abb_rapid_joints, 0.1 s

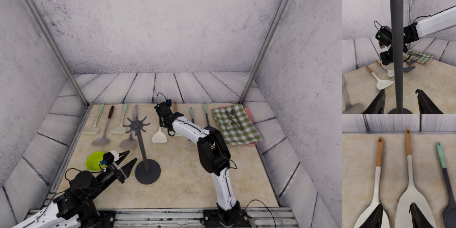R joints 36 121 100 -32 23 27, 488 -47 133, 70 -3 -71, -1 -100 2, 35. L joints -54 21 17 3 -12 -1, 180 113 260, 74 -68 1, -68 -74 0, 44. Camera -148 -54 891, 67 0 -74, -1 -100 0
T_ROB_R: MoveAbsJ [35.6,121.3,99.8,-32.1,23.5,26.5], vmax, fine, tool0;
T_ROB_R: g_MoveTo 34.5;
T_ROB_L: MoveAbsJ [-54.0,20.7,17.1,3.1,-11.6,-0.8], vmax, fine, tool0;
T_ROB_L: g_MoveTo 43.6;

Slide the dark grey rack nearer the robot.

T_ROB_R: MoveAbsJ [35.4,117.8,98.5,-32.6,22.9,26.1], vmax, fine, tool0;
T_ROB_R: g_MoveTo 35.2;
T_ROB_L: MoveAbsJ [-54.6,19.0,16.9,0.2,-12.1,-1.1], vmax, fine, tool0;
T_ROB_L: g_MoveTo 44.9;
